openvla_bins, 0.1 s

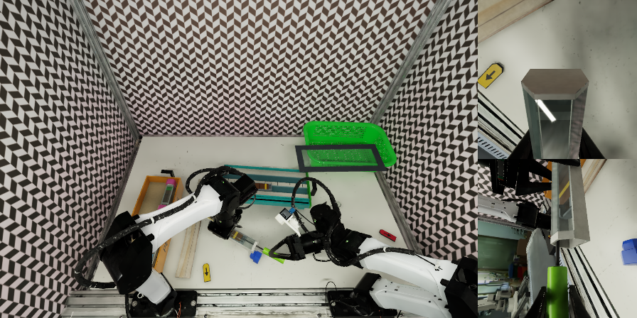R 105 282 725, -93 33 17, 25 23 94, 18. L -42 230 784, -3 61 79, 50 -68 54, 37. Camera 883, 1 -63 -77

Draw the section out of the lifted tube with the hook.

128 129 130 128 128 128 5 128 128 128 128 128 128 68
